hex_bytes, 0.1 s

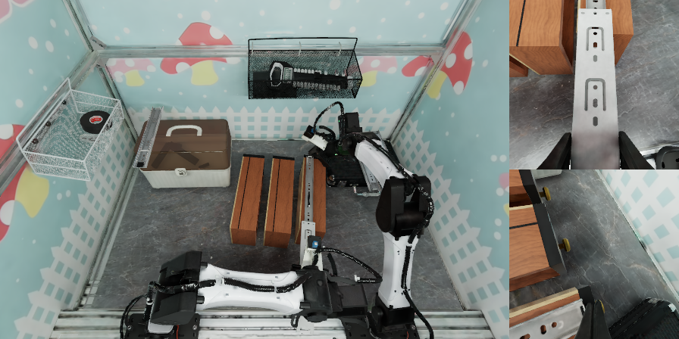R 220 734 672, -53 72 45, 46 -19 86, 0. L 147 729 236, 12 78 62, 99 -3 -16, 41. Camera 873, 1 78 63, 100 -1 0

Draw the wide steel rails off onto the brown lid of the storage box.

800800800800800800FFF800800800800800800FFF
